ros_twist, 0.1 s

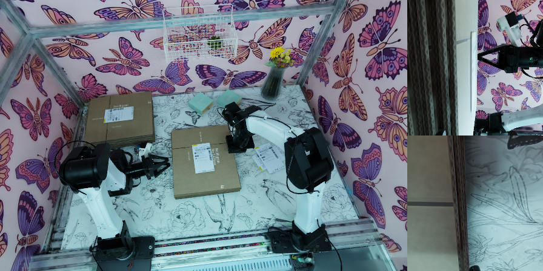R 337 -120 62, -2 5 -100, 8 -100 -5, 0. L 301 169 68, 26 -96 -7, 1 -7 100, 48. Camera -82 12 876, 53 0 -85, -4 -100 -3

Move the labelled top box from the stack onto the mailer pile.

right_twist: {linear: {x: 0.000, y: 0.000, z: 0.000}, angular: {x: 0.00, y: 0.00, z: 0.00}}
right_gripper: {position: 0.000}
left_twist: {linear: {x: 0.001, y: -0.006, z: 0.002}, angular: {x: 0.00, y: 0.00, z: 0.00}}
left_gripper: {position: 0.048}
